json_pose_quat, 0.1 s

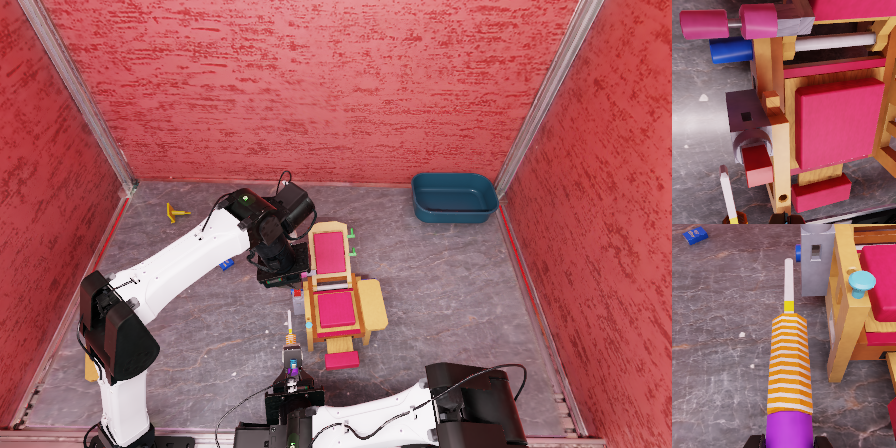R 131 13 103, 84 15 -52, 14 -99 -5, 19. L 286 11 177, 1 -28 -96, 10 -95 28, 0. Camera -117 -55 872, 63 -1 -78, 1 -100 2
{"right": {"position": [0.131, 0.013, 0.103], "rotation": [0.056, -0.869, -0.051, -0.489], "gripper": 0.019}, "left": {"position": [0.286, 0.011, 0.177], "rotation": [0.144, 0.988, 0.052, -0.003], "gripper": 0.000}}

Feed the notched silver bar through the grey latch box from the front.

{"right": {"position": [0.135, 0.001, 0.101], "rotation": [0.034, -0.864, -0.059, -0.499], "gripper": 0.008}, "left": {"position": [0.293, 0.015, 0.170], "rotation": [0.124, 0.990, 0.062, 0.005]}}
